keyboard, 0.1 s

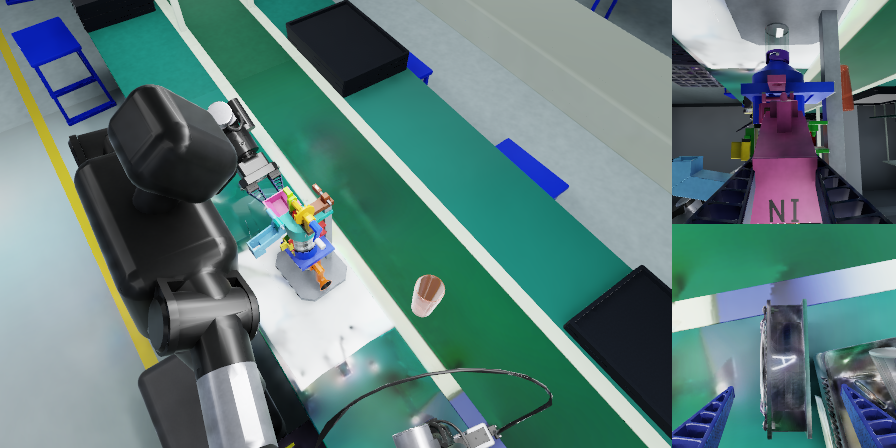R 262 1085 93, 46 86 20, 39 1 -92, 83. L -166 1014 713, 54 50 -68, 78 -1 62, 43. Camera 1228, 0 84 53, 100 0 0

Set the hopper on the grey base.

L> d1 f1 s2 x15
